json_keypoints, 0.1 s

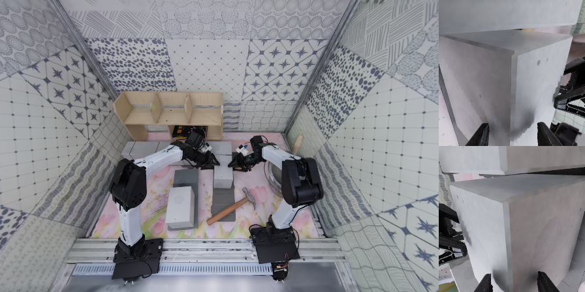R 322 -154 119, 6 79 -61, -10 -61 -79, 37. L 336 -61 125, -9 -72 -69, -7 -68 73, 40. Camera -75 -44 804, 63 -6 -78, -10 -100 0
{"right": {"points": [314.0, -248.2, 192.2, 324.3, -136.5, 141.0, 318.9, -170.9, 96.3]}, "left": {"points": [346.1, 25.9, 207.8, 333.8, -81.1, 147.0, 337.8, -40.0, 103.4]}}

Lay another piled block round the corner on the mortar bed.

{"right": {"points": [305.6, -245.2, 206.0, 310.9, -128.0, 168.6, 307.4, -155.7, 121.5]}, "left": {"points": [341.5, 6.2, 221.8, 329.1, -104.4, 168.4, 337.5, -68.6, 123.7]}}
